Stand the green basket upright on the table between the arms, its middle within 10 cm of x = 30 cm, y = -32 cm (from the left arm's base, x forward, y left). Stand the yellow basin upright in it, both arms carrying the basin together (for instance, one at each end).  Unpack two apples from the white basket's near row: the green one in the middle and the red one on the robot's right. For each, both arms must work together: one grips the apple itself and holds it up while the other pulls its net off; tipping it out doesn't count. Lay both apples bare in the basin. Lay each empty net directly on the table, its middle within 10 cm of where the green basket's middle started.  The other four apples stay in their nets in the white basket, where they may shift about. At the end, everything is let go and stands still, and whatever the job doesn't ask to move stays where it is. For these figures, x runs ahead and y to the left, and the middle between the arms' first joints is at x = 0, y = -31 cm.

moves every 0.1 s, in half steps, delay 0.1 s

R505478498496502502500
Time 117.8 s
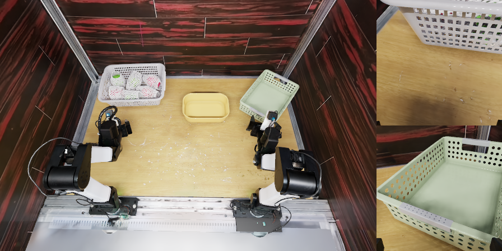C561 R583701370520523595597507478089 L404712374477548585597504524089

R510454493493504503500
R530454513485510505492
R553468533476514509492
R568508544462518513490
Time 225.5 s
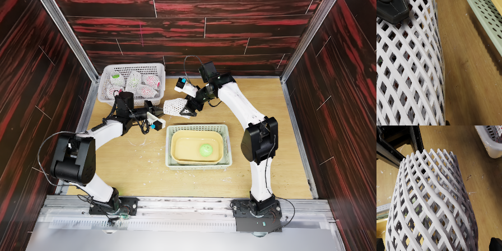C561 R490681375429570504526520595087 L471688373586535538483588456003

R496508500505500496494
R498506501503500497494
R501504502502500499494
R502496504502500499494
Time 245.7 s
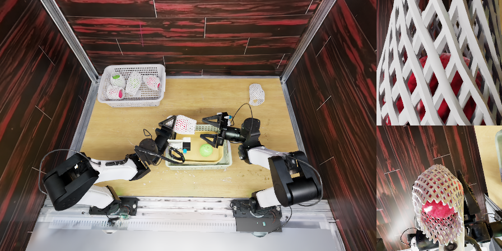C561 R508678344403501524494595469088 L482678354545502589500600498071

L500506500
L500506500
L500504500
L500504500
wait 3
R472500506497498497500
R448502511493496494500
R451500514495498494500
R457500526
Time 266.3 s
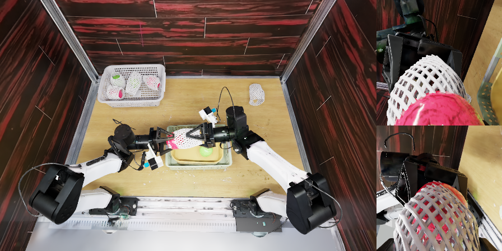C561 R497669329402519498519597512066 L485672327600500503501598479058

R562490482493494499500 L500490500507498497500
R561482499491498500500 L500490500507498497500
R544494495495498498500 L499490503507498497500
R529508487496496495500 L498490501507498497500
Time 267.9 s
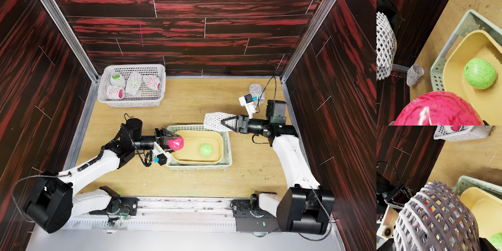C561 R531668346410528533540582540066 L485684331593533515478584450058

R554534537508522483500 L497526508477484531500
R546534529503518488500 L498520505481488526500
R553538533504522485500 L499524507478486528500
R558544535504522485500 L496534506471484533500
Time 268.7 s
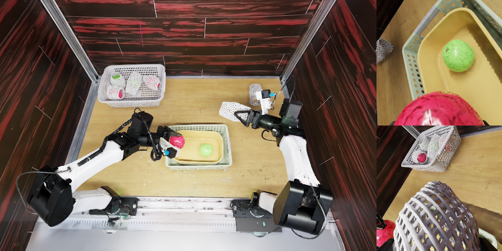C561 R547670358424531557560566545066 L486689334580558517467566432058

R556548531500522487500 L496524502473486528500
R560548534502524486500 L494530501470484531500
R549546526499522489500 L498524501477488526500
R555550530500524487500 L495526498473486528500
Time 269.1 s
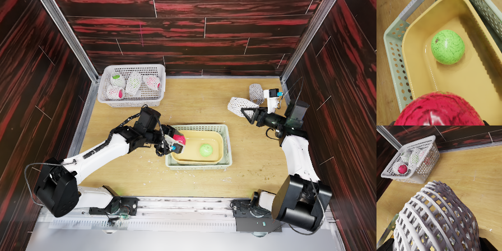C561 R557672364433530568570557543066 L487692335571569515464553423058

R560550534502526486500 L492530497470484531500
R552546527499522489500 L495522498475488527500
R558550531499526487500 L495524498473488528500
R564548534501528484500 L491528495468486532500
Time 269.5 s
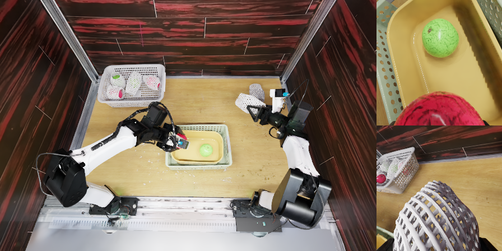C561 R565674369443530577578549539066 L487695337561579511464540416058

R576554542504534480500 L495530498465484538500
R584560543504536480500 L495532494462482542500
R585558542506538480500 L506526504469486534500
R586556544506538480500 L518522516475488527500
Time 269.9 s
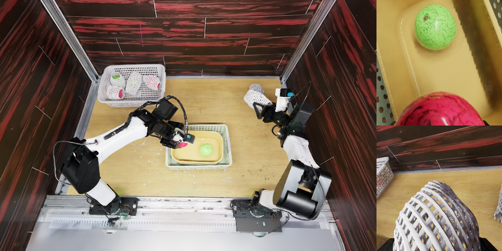C561 R575677376458528586588537530066 L489698339547588503465522409058

R588554543505538478500 L511514510484494518500
R588554543505538478500 L501510497488496512500
R590556542505540478500 L491506484491498509500
R589556541505540478500 L492502486494500505500
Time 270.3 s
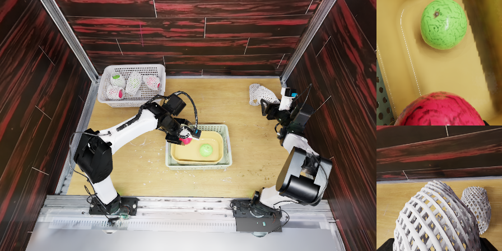C561 R587682383476525594595525518066 L492700343541591500468514406058

R589554541503540479500 L494502487495502504500
R590554538503542477500 L495500489495502504500
R592548542503542477500 L498500490
R592540543504542476500 L499498494
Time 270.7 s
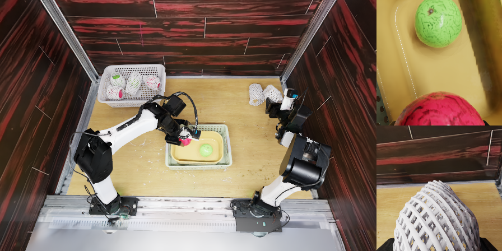C561 R598689390494522597599513503066 L491701341539592498468512406058

R583540546506536480500
R573544544507532481500
R554568537503524488500
R538586531499518494500
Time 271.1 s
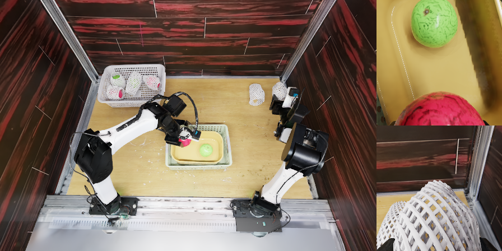C561 R609694397511516598599502488066 L491700341538592497468511406058

R524572520497512497500
R516570510494510501500
R510560507492508502500
R508568507491506504500
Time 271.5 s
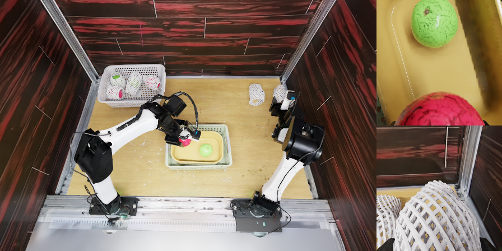C561 R613702400516514598599500484066 L491700341538592497468510406058

R504576505487504506500
R502572504487504506500
R501564502487504506500
R500556500487504506500
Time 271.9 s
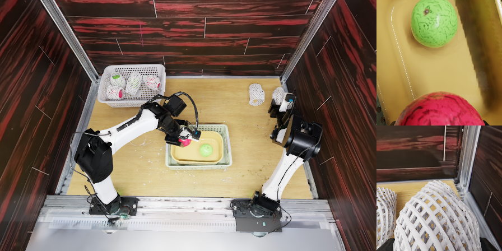C561 R614708401517515597599500483066 L491700341538592497468510406058

R500556500487504506500
R499558498485504507500
R499562498485504507500
R498562496484504507500
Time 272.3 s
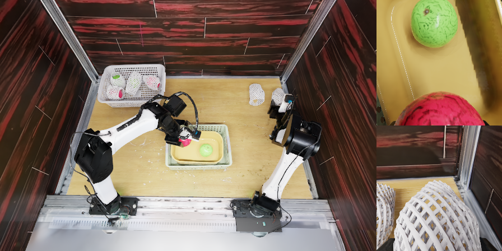C561 R614710401517515597599500483066 L491700341538592497468510406058

R498558496485504507500
R499552498485504507500
R499548498487504506500
R499546498487504506500
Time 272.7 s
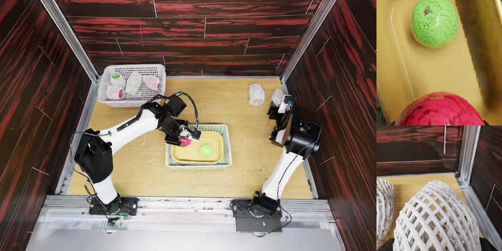C561 R614712401517516597599500483066 L491700341538592497468510406058

R498546496487504506500
R498546496485504507500
R497542497487504506500
R497530497489502505500
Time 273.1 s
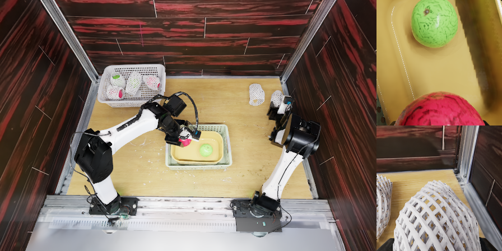C561 R614714400518518597598500482066 L491700341538592497468511406058

R497520499493500503500
R499516498495500502500
R498516496495500502500
R498516496495500502500
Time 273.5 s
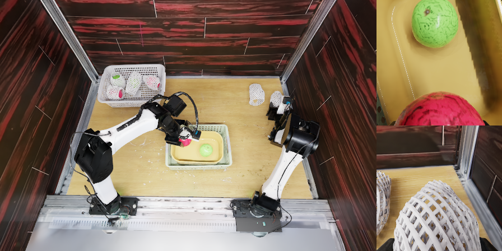C561 R614716401518520596598501481066 L491700341538592497468511406058

R498516496495500502500
R498516496495500502500
R498514496
R498514496
R498514496
R498514496
R498514496
R498514496
R498514496
R498512496
R498510496
R500494500
R501482502505500498505
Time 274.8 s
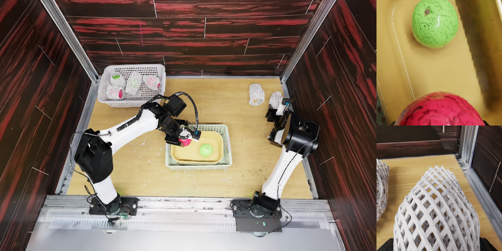C561 R614720400518525595598502481065 L491700341539592497468511406058

R501482502505500498500
R501482502505500498500
R501482502505500498524 L513520509505500496500
R501484502505500498524 L526538519509498491500
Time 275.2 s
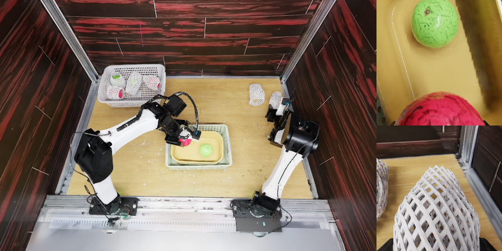C561 R613720400518525595598502481069 L491700341539592498468511406058

R497464484507500497514 L526562513507498492500
R495442465509500496500 L520580500
R494416452511500495500 L509582491498498501500
R499384459516500493500 L506578489497498503500
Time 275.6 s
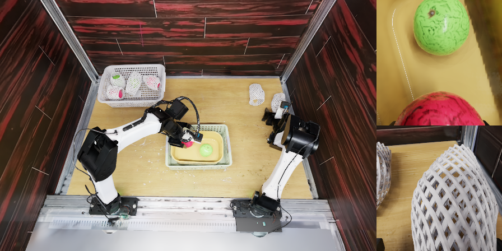C561 R611722395517530594598503481087 L495709342541591500467515407058

R501372469516498493500 L499562489495498504500
R503384468513500494500 L492552488494498505500
R502398466509498496500 L491534491495496504500
R499408463505498498500 L491522491
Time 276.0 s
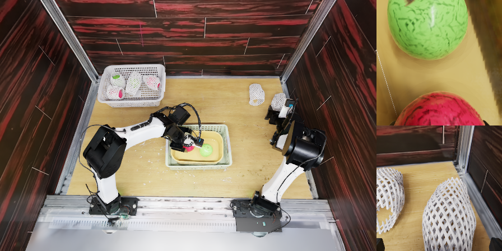C561 R610706389519525595598502480087 L495717341540592498466513407058

R499434474 L492516493
R500458487 L491514491
R500480496 L491514489495498504500
R503488497 L491512491
